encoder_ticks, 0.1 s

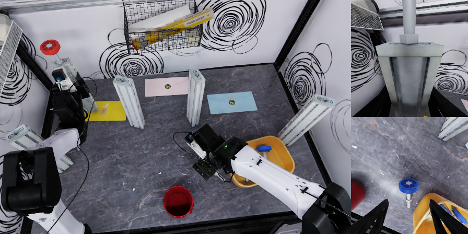R joints 39 92 64 -47 5 -8, 270 -107 97, 25 8 -96, 71 -69 13, 80. L joints 5 110 62 49 -13 0, 550 400 243, 95 32 2, 32 -95 1, 61. Camera 15 4 865, 50 1 -87, -1 -100 -1
2496,3097,2771,1511,2110,1955,80,2110,3297,2754,2600,1902,2048,61

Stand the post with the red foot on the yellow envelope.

2496,3097,2771,1511,2110,1955,80,2114,3317,2744,2620,1888,2054,39
